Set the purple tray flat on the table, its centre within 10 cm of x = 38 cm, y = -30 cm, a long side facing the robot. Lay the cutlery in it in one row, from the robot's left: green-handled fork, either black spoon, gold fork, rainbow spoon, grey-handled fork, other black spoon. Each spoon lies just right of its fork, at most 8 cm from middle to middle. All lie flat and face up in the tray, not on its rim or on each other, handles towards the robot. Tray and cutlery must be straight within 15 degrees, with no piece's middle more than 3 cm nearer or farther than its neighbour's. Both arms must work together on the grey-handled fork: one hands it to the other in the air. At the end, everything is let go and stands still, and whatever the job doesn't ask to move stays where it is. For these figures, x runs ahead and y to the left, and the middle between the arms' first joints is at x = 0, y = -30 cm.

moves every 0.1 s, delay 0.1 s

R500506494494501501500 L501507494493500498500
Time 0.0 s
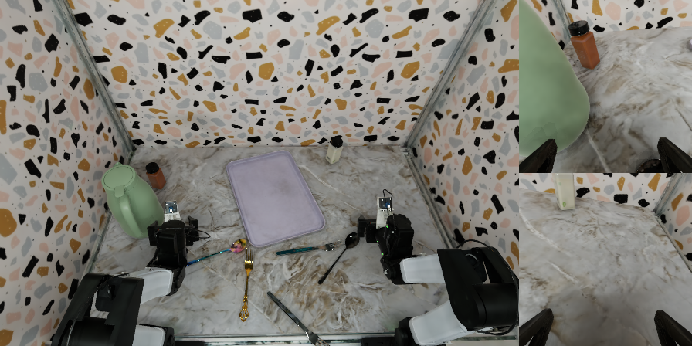C551 R598708374510547588599485496095 L436702364474543587597512523095

R499512489487501502500 L502514488486499497500
R500504486483504505491 L510504488481503494487
R500490488483506507491 L519490493480507491487
R500475491484513509486 L528478493480519491482
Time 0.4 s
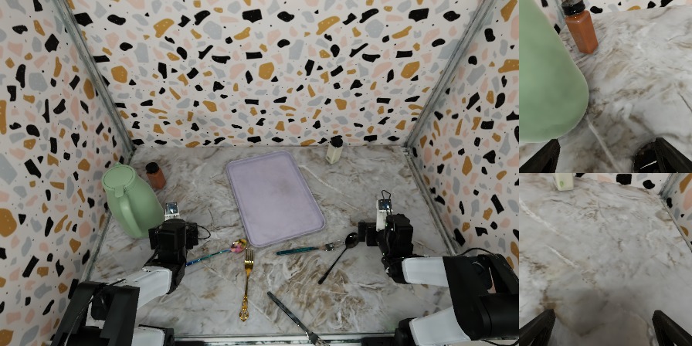C551 R598709371511557581599488496086 L437702362477554581597511520082

R501472489484519509491 L534479487479530491489
R487481486481525509488 L532495471476541495487
R476490482480529509492 L529508460476548498492
R467502478479532508491 L529514454476554501489
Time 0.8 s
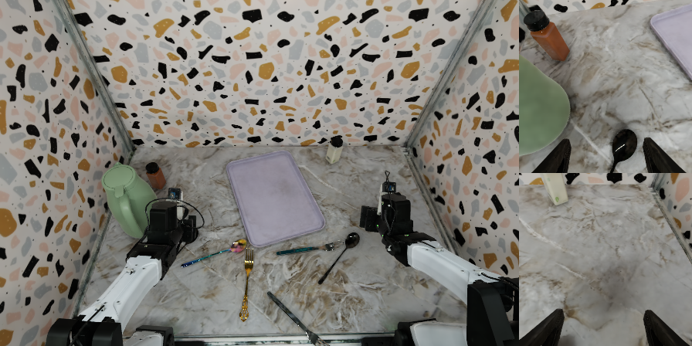C551 R591697373515567572598497482070 L443695359504568573599506490065

R469512475479536507495 L531511454478557502493
R473515472480539506492 L532505459481559504489
R474512472481540506495 L531504461483559505492
R471507473483542507492 L530504464485557506489
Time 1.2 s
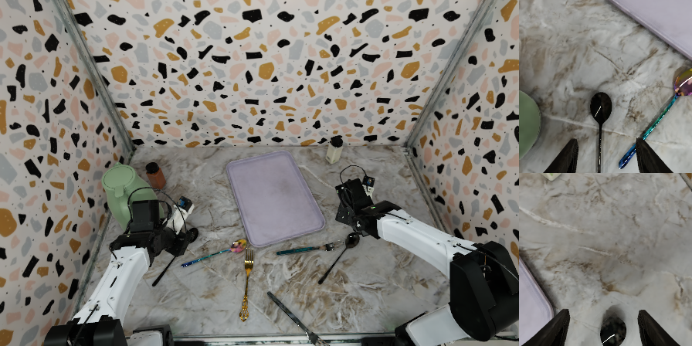C551 R576701370525582551590500456061 L450698350531583547581502442051

R468505474484544508494 L528502467486554506493
R460506475485546511490 L525499474490545505493
R453507476485547514493 L523498478493537504500
R448509481487544516490 L516497482495524501500
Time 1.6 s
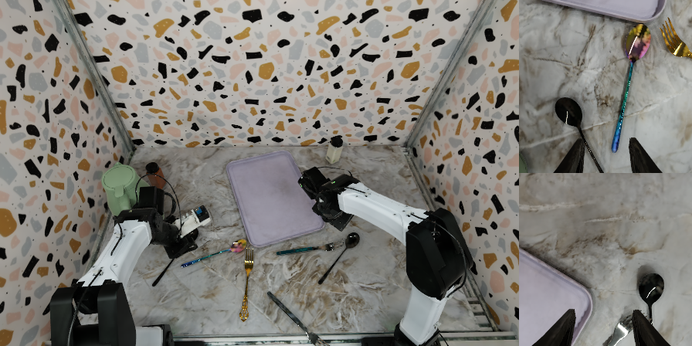C551 R559703369528591530566505425049 L456700344540590520547499412041

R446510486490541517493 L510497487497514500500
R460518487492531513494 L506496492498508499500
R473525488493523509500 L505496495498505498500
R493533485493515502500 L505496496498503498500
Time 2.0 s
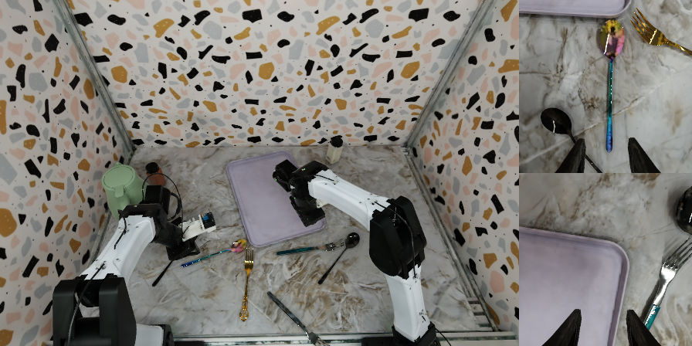C551 R543710368518597516536509407041 L457700342540591514538497407041

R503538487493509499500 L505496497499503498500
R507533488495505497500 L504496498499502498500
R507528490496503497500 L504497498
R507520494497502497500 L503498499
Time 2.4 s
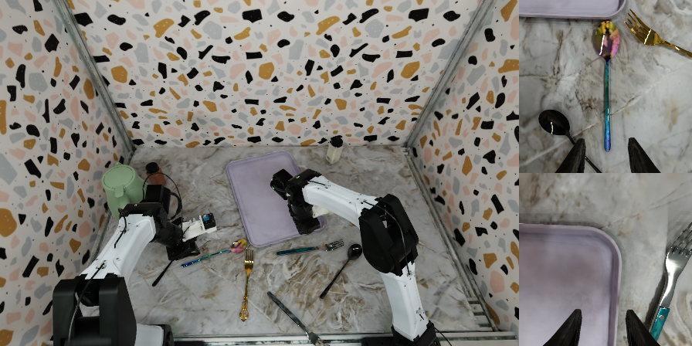C551 R543718366518598512531506405041 L458699341541590513536497407041

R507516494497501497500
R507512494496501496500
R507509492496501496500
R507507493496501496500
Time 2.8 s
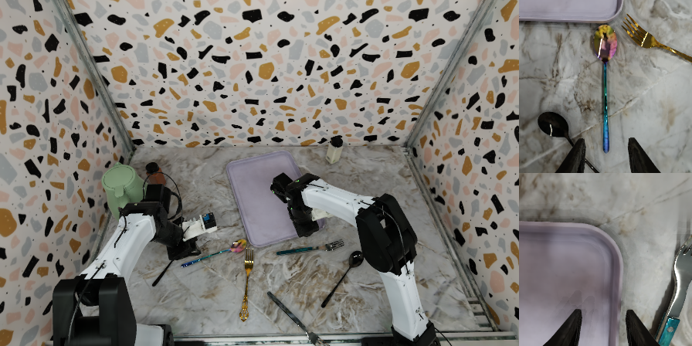C551 R543721366518598512531506405041 L459699341542590512536496407041

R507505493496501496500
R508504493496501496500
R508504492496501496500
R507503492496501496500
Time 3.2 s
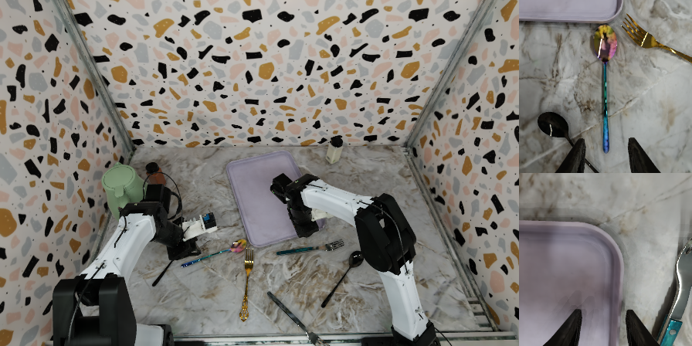C551 R543722366518598512531506405041 L459699341542590512536496407041

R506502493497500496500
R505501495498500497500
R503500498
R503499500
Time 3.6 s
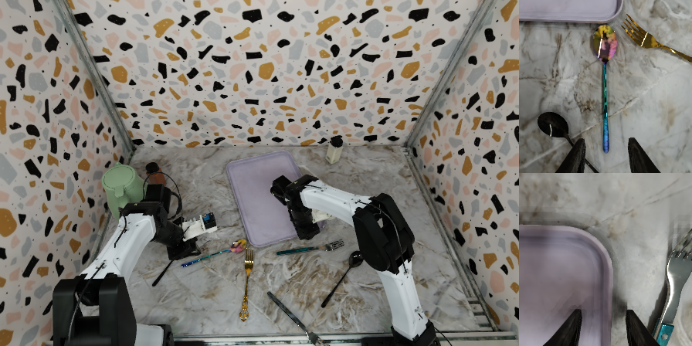C551 R545723364521597509530502405041 L459699341542590512536496407041

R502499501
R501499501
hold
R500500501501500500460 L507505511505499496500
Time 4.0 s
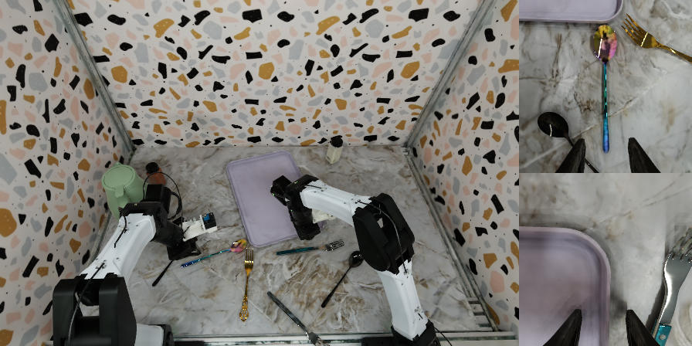C551 R545723364521597509530502405041 L459699341542590512536496407041

R500501501501500500460 L515510522510499493500
R500502501500500500483 L526527523509500489500
R500501501501500500493 L533539520507500487500
R500501501501500500493 L530541514504500489500
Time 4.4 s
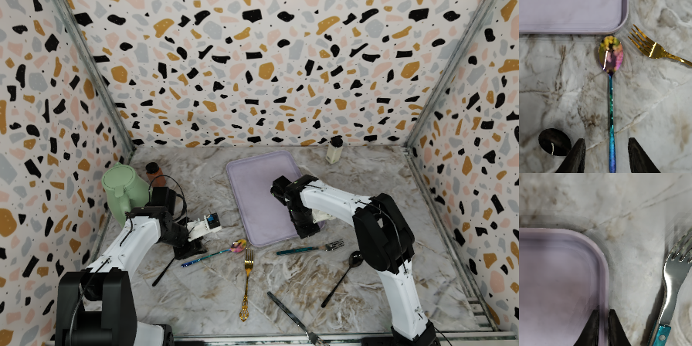C551 R545722364522597509530502405008 L466709344550586514534496406041

R500501501501500500493 L525535512504500492500
L517522513505499495500
L513515512504498496500
L509511508503498497500
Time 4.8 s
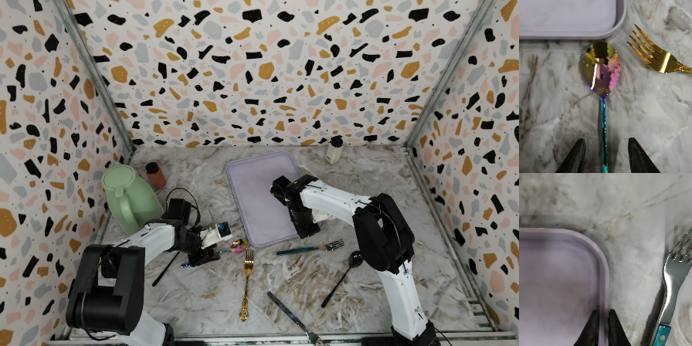C551 R545722364522597509530502405008 L471717346553583515533496406041

L507511504501499498500
L504508501
L502505500
L501502500
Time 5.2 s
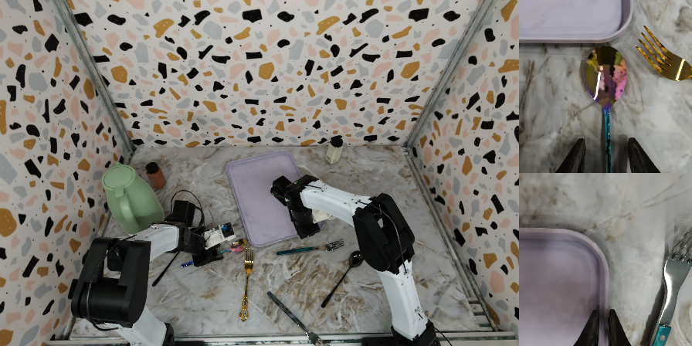C551 R545722364522597509530502405008 L473720347554583516533496406041

L501502499
L501502498
L501502498
L500502498
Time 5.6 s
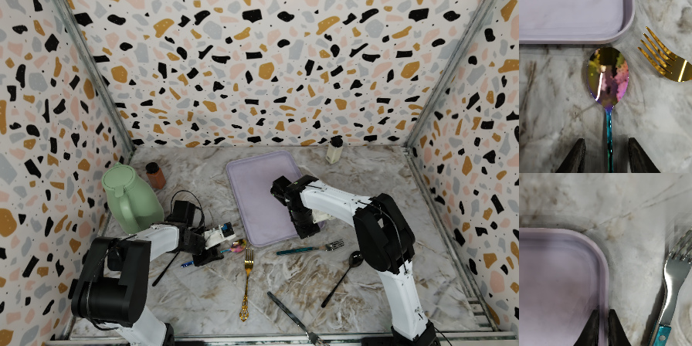C551 R545722364522597509530502405008 L473720347554583516533496406041

hold
hold
hold
hold
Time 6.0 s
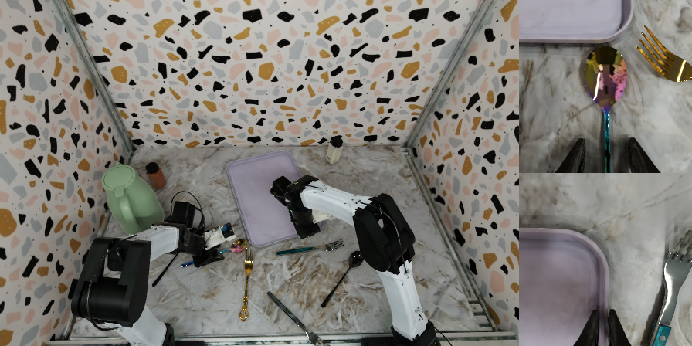C551 R545722364522597509530502405008 L473720346555582516533496406041

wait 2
L500502500
L500504500
L500503500500500500460
L499503499499500501460
L499503497499500501482
L498504497
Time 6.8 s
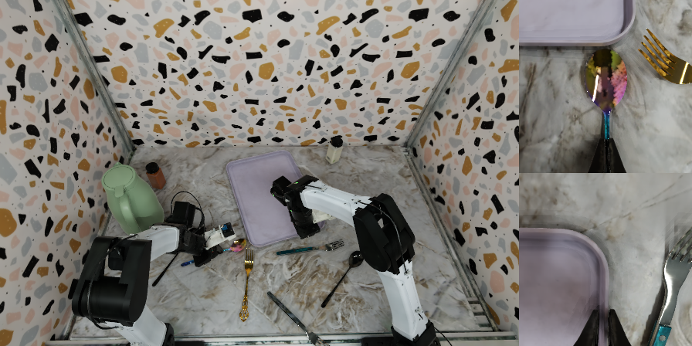C551 R545722364522597509530502405008 L473720347555582517533497406003

L498504497
L498503497
L498497491495499502497
L497490486492499502497
L497474489494500502497
L498457496498500502497
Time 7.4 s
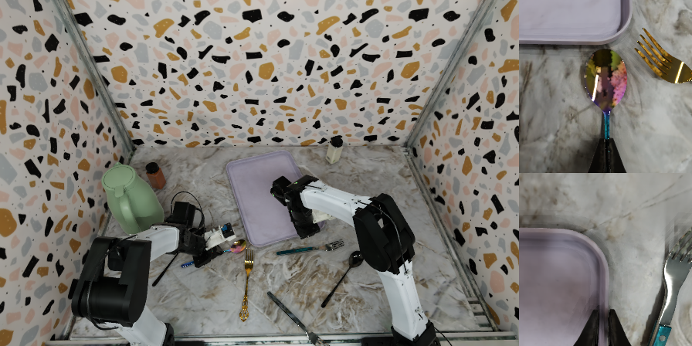C551 R545722364522597509530502405008 L473718344555583511534490406003

L499451507504500501497
L500453513507500500497
L500470508505500500497
L499482504
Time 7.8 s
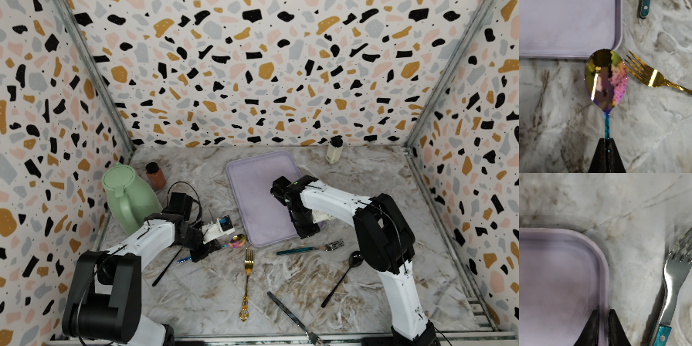C551 R545722364522597509530503405008 L473708346555582514534494406003

L499487504
L500486506504500501497
L500486508505500500497
L500485508505500500497
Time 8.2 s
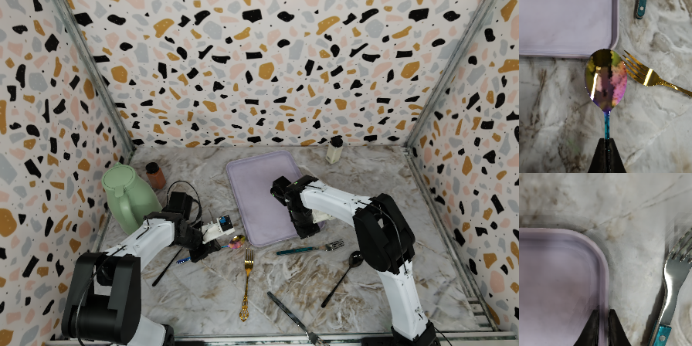C551 R545722364522597509530503405008 L473708345555583512534492406003

L500487508505500500497
L500491506503500500497
L500496503
hold
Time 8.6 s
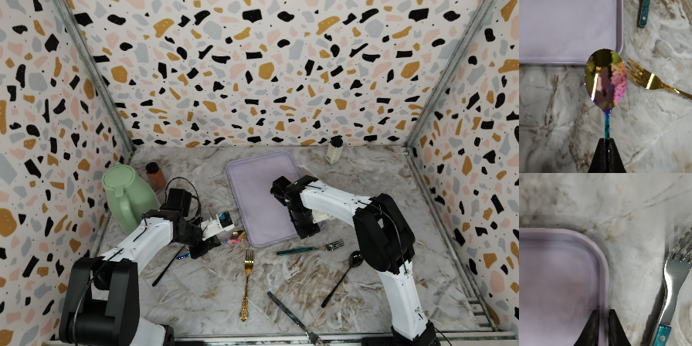C551 R545722364522597510530503405008 L473705347555582516534496406004

hold
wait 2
R503494506499493500493
R506487512499487500493
R515485526499474500493
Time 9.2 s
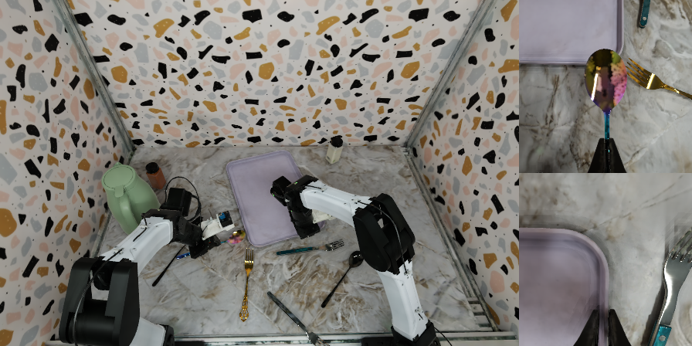C551 R545722365521597510532503405008 L473705347555582516534496406004

R524484537498464500493
R532484547497456500493
R535484552496451500493
R531484557496447500493
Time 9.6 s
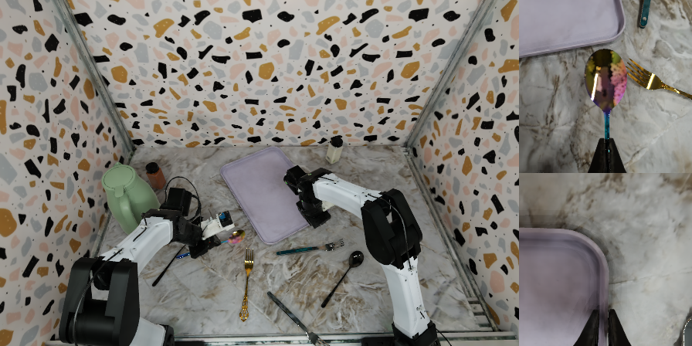C551 R556722379518597515557502418008 L473705347555582516534496406004

R525487560495444501493
R515489560496444501493
R508490556495445502493
R499490547496448501493
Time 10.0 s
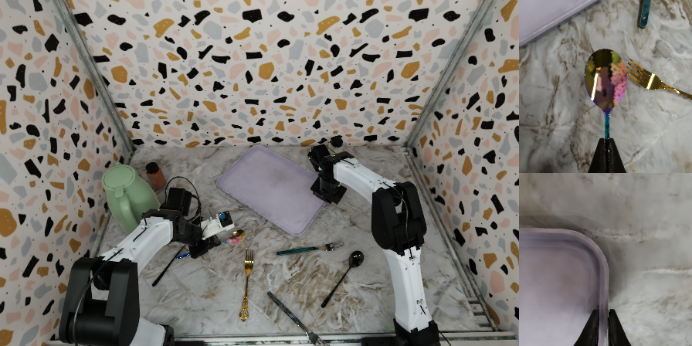C551 R566721402510597521586502448008 L473705347555582516534496406004

R491489539497451501493
R487488525498457501493
R486486517499462501493
R487485506500468501493
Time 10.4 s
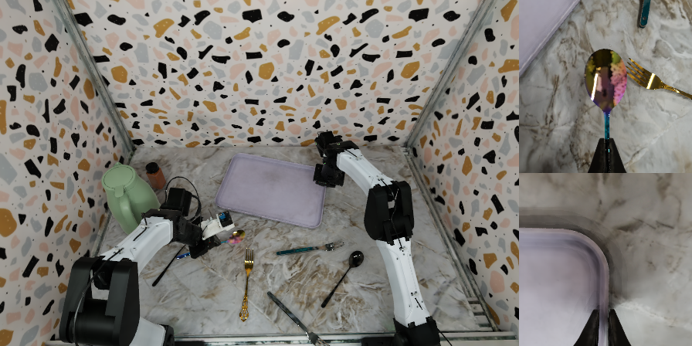C551 R563722415501597524599503486008 L473705347555582516534495406004

R487484502501473502493
R488489495500478502493
R489493490500482502493
R491497487498485501493
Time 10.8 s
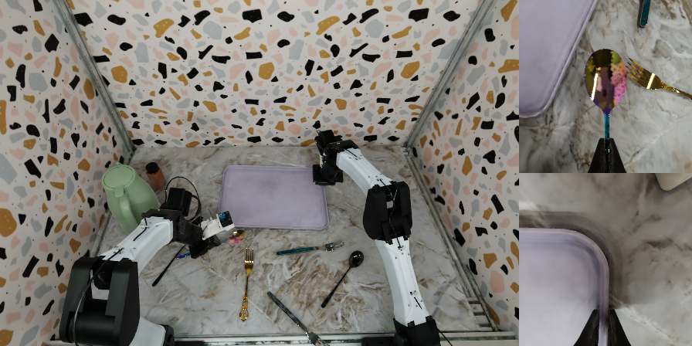C551 R562722415497597524600503499008 L473705347555582516534495406004

R493501485497487501493
R493501487497489500493
R494501487496490500493
R494501488495490500493
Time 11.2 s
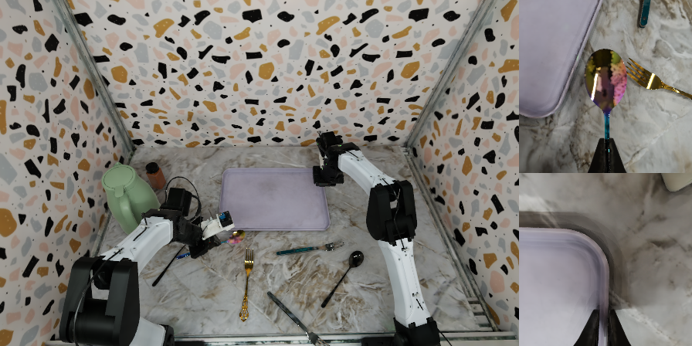C551 R561722415496596526600504501008 L473705347555582516534495406004

R494501488495490500493
R494500488495490500493
R494500488495490500493
R495501488495491500493
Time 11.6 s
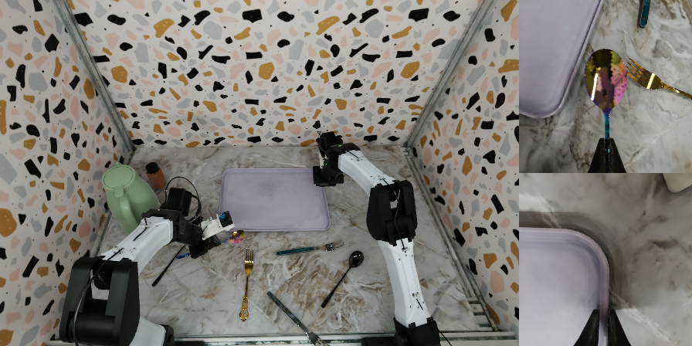C551 R561722415495597526600504504008 L473705347555582516534495406004

R496501489495493500493
R497500489496495500493
R497500490496497500493
R498500491496498500493
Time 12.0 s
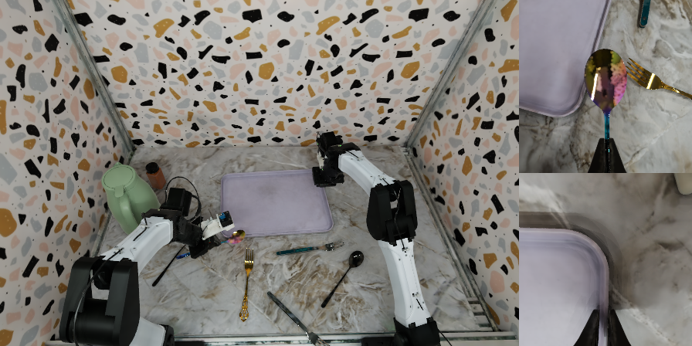C551 R560722414495597525600503509008 L473705347555582516534495406004

R498500492497499500493
R498500492
R498501493
R498500494
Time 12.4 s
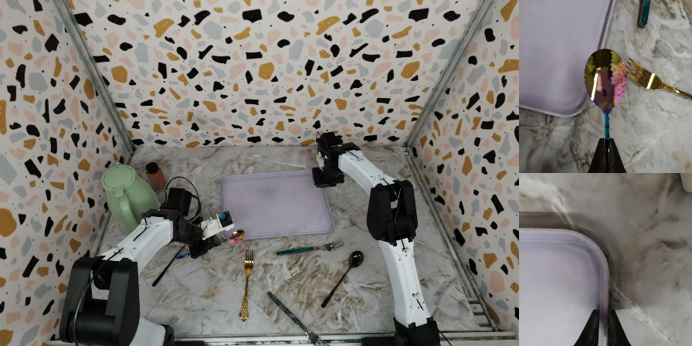C551 R560722413494597524599503511008 L473705347555582516534495406004

R499501495
R500500497
R500500498
hold
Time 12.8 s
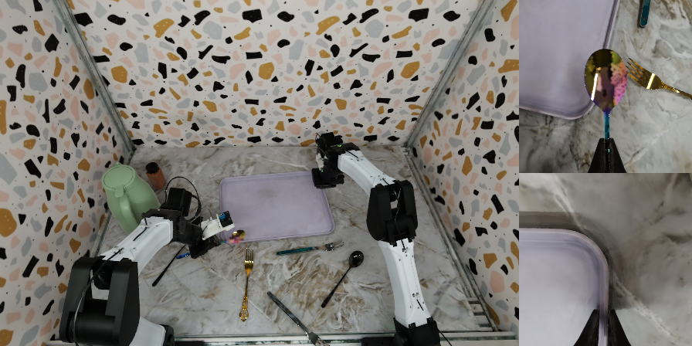C551 R560722412494597522599503511008 L473705347555582516534495406004

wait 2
R500500500500502500533
R500499500500501500533
R500497504502502501523
R498497511505502502500
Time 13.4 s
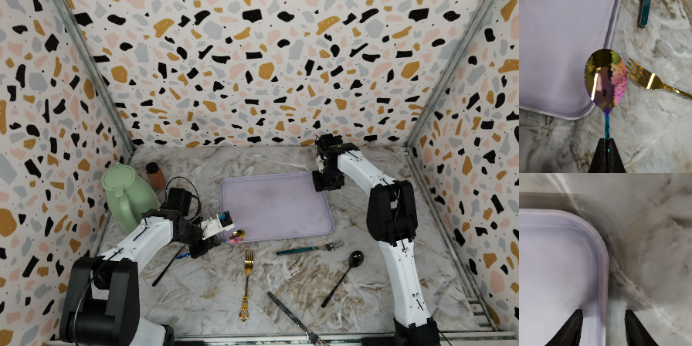C551 R560723409496598518599502511039 L473705347555582516534495406004

R499487508504502502500 L504499517501486501497
R500477504503502501500 L509498533501472501497
R499461502507503502500 L521498544501461501497
R498444504512504503500 L529499550500454501497
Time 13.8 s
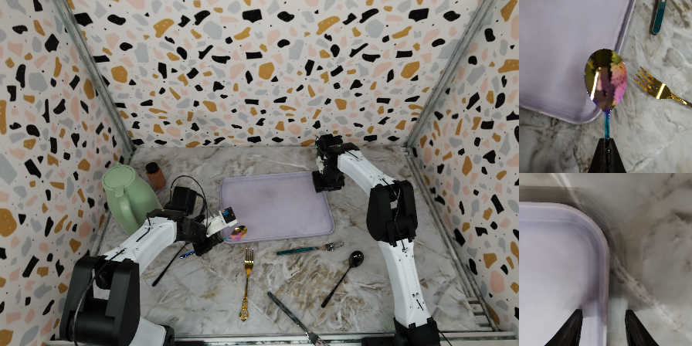C551 R560722405496599513599502511039 L478706353548584525551496414003

R498438492516506503500 L536500554500448501497
R500436483519507504500 L538498559500444501497
R502445464519509503500 L542497563502441501497
R501453457519510503500 L544497564503439502497
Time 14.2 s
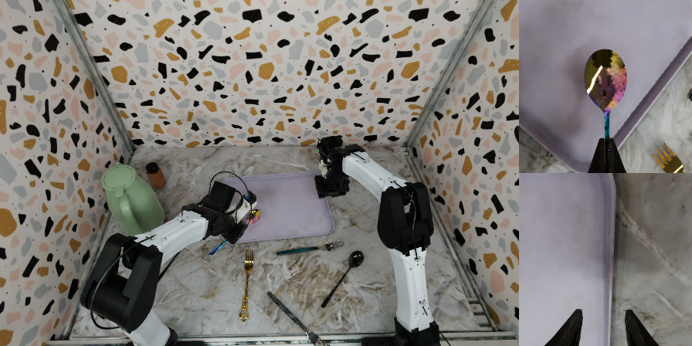C551 R561712386496599514600503509039 L496707368530586540583497444003

R502460450520511502500 L544496562504442502497
R502461448520512501500 L540496557503445503497
R504462446521513501500 L532496550504453502497
R505462446521515501500 L527498545504459502497
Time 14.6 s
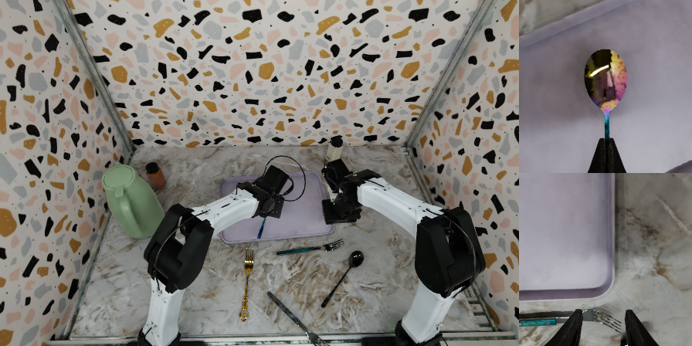C551 R562706361499598518600500505039 L516705387513584552598497481003

R507464445521516501500 L517505534504469501497
R509465443520517500500 L513511529505477501497
R506467443519515501500 L497527513502484503497
R504468444519514502500 L490538505500489505497
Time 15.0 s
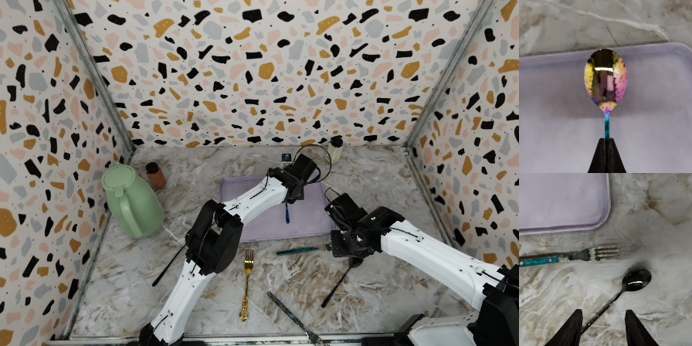C551 R562698332502595531600498501039 L525709397502582557600494504003

R499472457517510504500 L486535500499493506497
R496476469515507505500 L488530501500495505497
R498481491512508505500 L490523502501496504497
R499485505511509504500 L490519503502496504497
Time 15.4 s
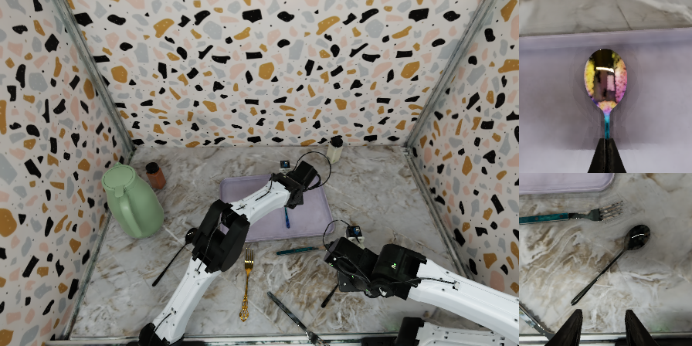C551 R561694318500593536600498503039 L524716396499584554600496507004

R499487513510509504500 L491514503502496503497
R498487515510507505500 L491512503502496503497
R496487516509506505500 L491510503502496504497
R495487515509505505500 L491509502502497504497
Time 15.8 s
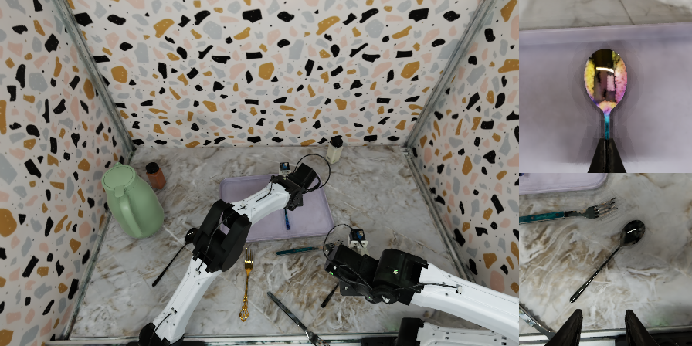C551 R562693318503592539600498498039 L524717397499584555600496507004

R494488513508504505500 L490509502502497504497
R494489511506502505500 L490508502502497504497
R493491508505501505500 L492507502501497503497
R495493506503501504500 L495503502501498502497
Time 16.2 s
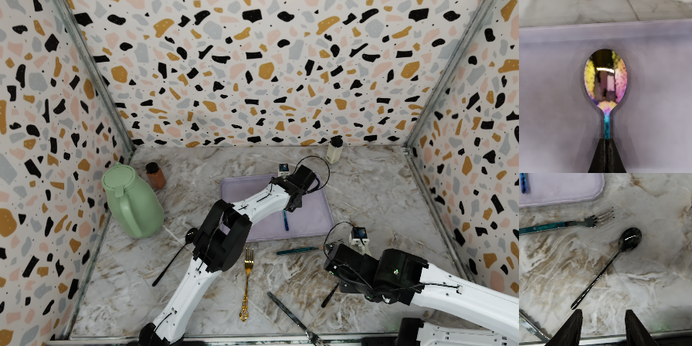C551 R562692321502590543600500496039 L522719397497583556600498509004

R497496503 L497502501
R498499501
hold
hold
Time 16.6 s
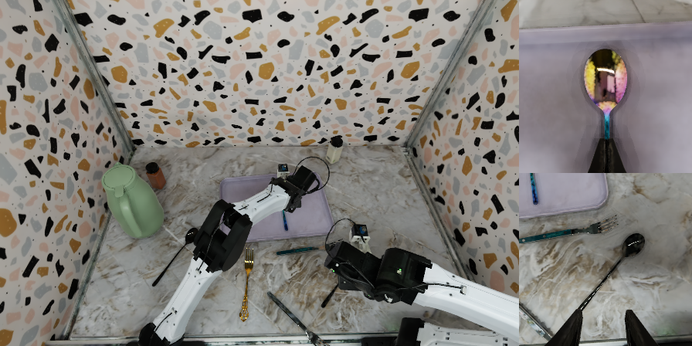C551 R561690322500589545600503495039 L522719397495582556600499510004

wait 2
L500500499499500500537
L500499499500500500537
L500499499500500500525
hold
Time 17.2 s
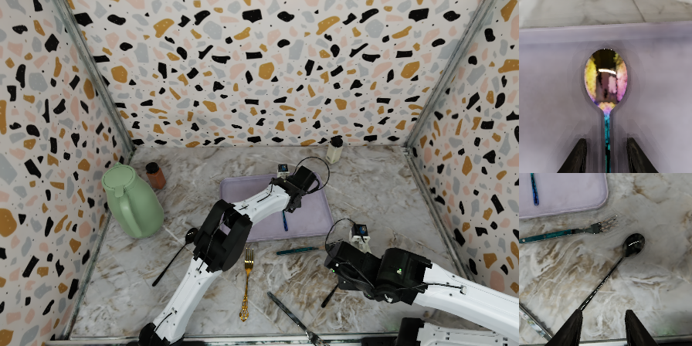C551 R561690322500589545600503495039 L522719397495583556600499510039

L500490496499501501500
L500480492498503501500
L508463489499509500500
L514446486501515498500
L523445472500530497500
L529449460500543496500
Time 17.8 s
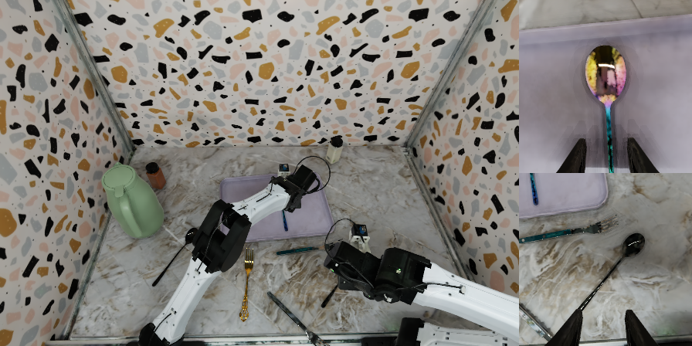C551 R561690322500589545600502495039 L523714394499584555600501501040

L530464448499554498500
L532475445498559498500
L533481444498562498500
L533480443499563497500
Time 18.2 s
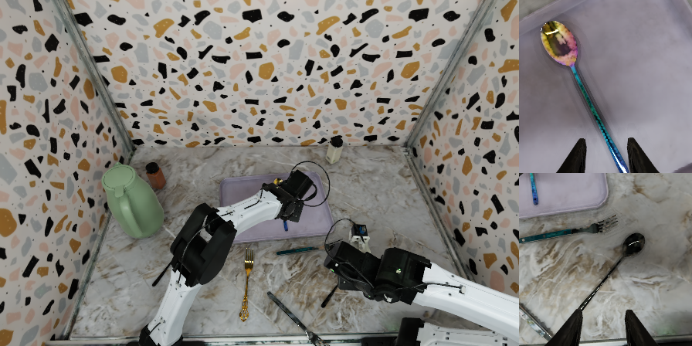C551 R561690322500590544600502495039 L527711376521588542589501454040

L532478443500563495500
L531476442500563495500
L533474448502558493500
L533474452502553493500
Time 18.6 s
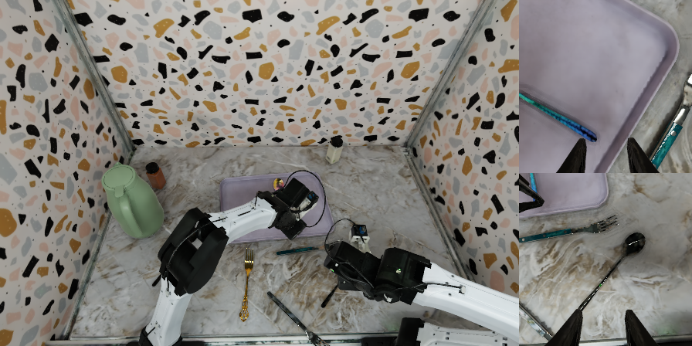C551 R561691321500590544600503495039 L534710362539589522551499414040

L530485461502542493500
L527494470502533493500
L521509480501522494500
L516524485499515496500
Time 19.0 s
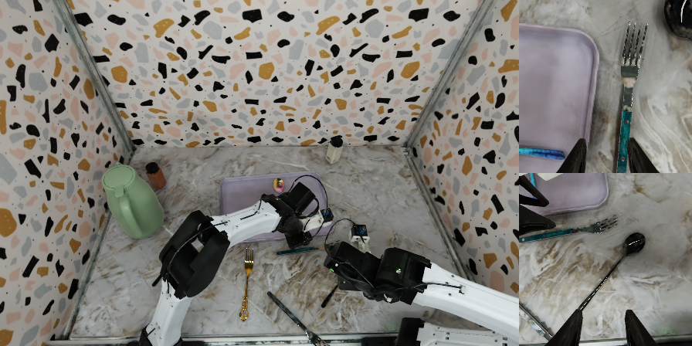C551 R561691321500590544600503495039 L540711353546588509520500402040

L512528489498510497500
L510523491498507497500
L511510493499506495500
L512503494499505494500
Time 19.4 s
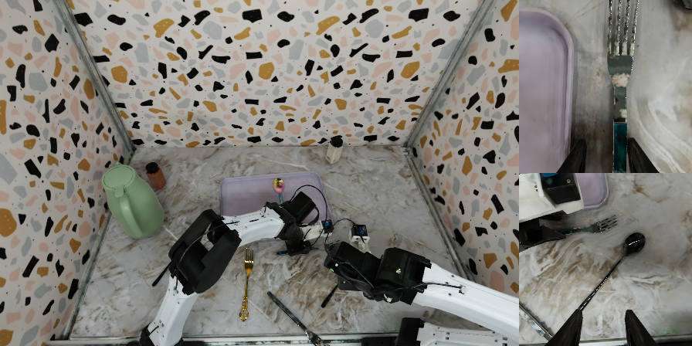C551 R561691321500590544600502495039 L540720352545589506517499401040

L511501493499505495500
L509501492498505496500
L507501491498505497500
L506501491497505498500
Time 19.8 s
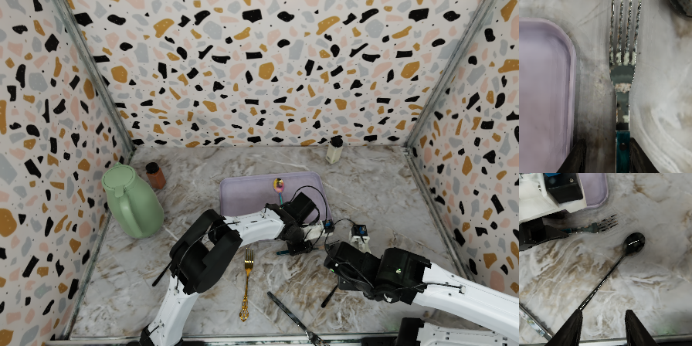C551 R561691321500590544600502495039 L541720352546588507517499401040

L506501491497505498500
L506501491497505498500
L505501492498504498500
L504501493498503499500
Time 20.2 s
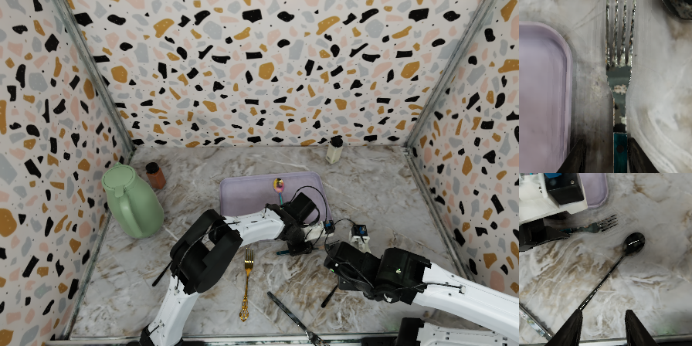C551 R561691321500590544600502495039 L542720351548588505515498401040

L502501495
L500501497
hold
hold
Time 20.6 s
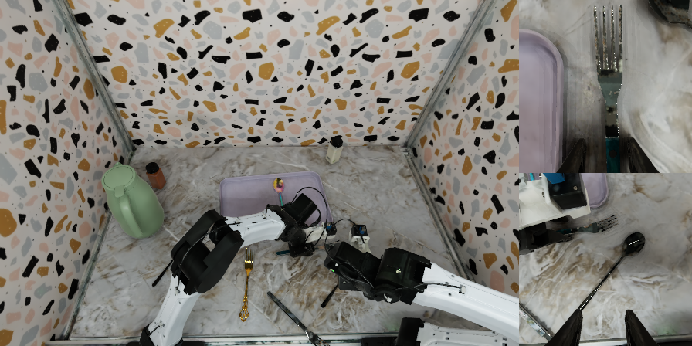C551 R561691321500590544600502495039 L543720350549587504513498401040

L499502498499500500460
L499503498499500500460
L499504498499499501483
L498504498499499501490
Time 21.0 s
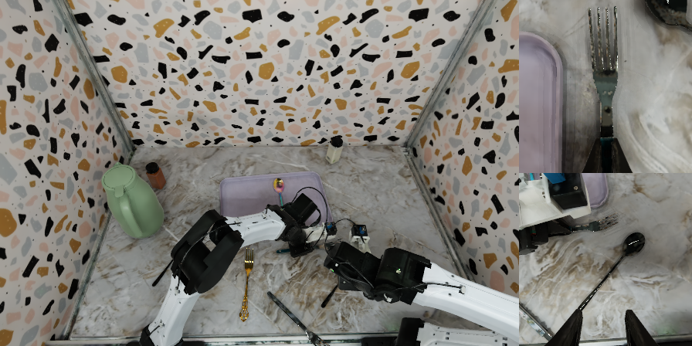C551 R561691321500590544600502495039 L543720350549587504512497401010

L498504498499499501490
L498503498499499501490
L495497495498499503490
L491491493496499504490
L493475494497500503490
L495458496
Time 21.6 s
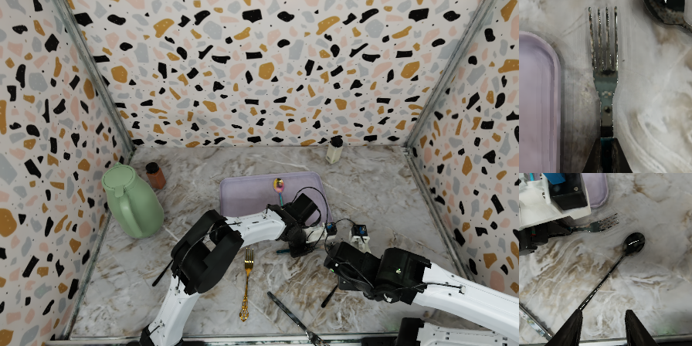C551 R561691321500590544600502495039 L542719348547589500512494401010

L498451501501499500490
L504445506504499496490
L505451508506498495490
L505458509506498494490
